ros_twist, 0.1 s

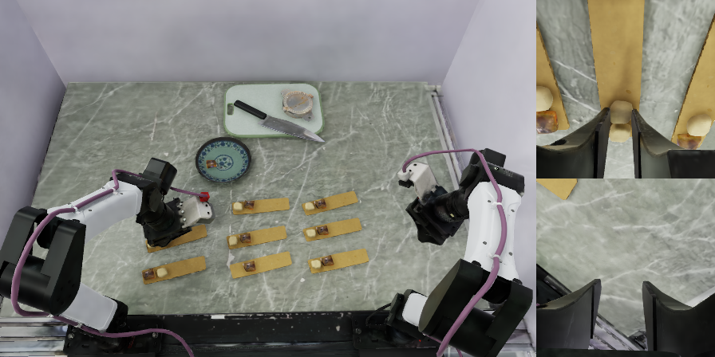R 190 -368 129, 25 29 -92, 74 -67 -1, 40. L 221 221 20, 6 -22 -97, -96 -29 1, 22. Camera -179 6 955, 52 -3 -85, -2 -100 3

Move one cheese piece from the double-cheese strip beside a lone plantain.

right_twist: {linear: {x: 0.000, y: 0.000, z: 0.000}, angular: {x: 0.00, y: 0.00, z: 0.00}}
right_gripper: {position: 0.040}
left_twist: {linear: {x: 0.002, y: 0.006, z: 0.012}, angular: {x: 0.00, y: 0.00, z: 0.00}}
left_gripper: {position: 0.018}
